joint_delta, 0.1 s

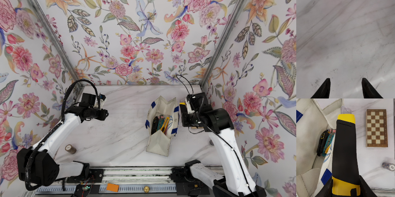R joints 15 61 87 -85 7 11, 205 -263 296, 52 3 -85, 5 -100 -1, 39. L joints -12 76 62 -44 4 7, 327 228 168, 52 -18 -84, -33 -94 0, 53. Camera -138 -58 873, 64 -1 -77, -1 -100 0

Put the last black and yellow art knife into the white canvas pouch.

R766562585469705828461 L500500500500500500501
